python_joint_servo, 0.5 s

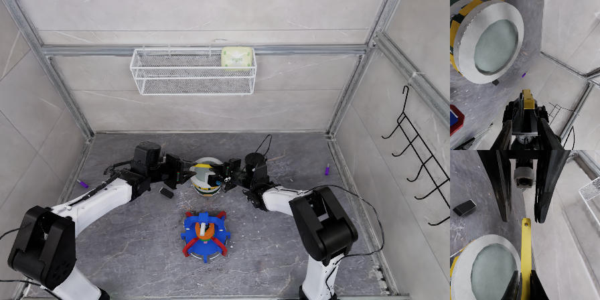R joints 25 105 54 37 -32 -64, 420 -22 164, 54 81 -22, 56 -15 81, 10. L joints -23 95 64 -2 31 -95, 399 47 187, 46 -75 -47, 57 -15 81, 26. Camera -120 -51 885, 65 -1 -76, -2 -100 0
right.servo_j([0.431, 1.837, 0.937, 0.654, -0.550, -1.122])
right.gripper.move(0.010)
left.servo_j([-0.400, 1.653, 1.114, -0.034, 0.538, -1.660])
left.gripper.move(0.026)

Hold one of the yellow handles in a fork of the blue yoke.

right.gripper.move(0.000)
left.servo_j([-0.429, 1.736, 1.164, 0.019, 0.524, -1.675])
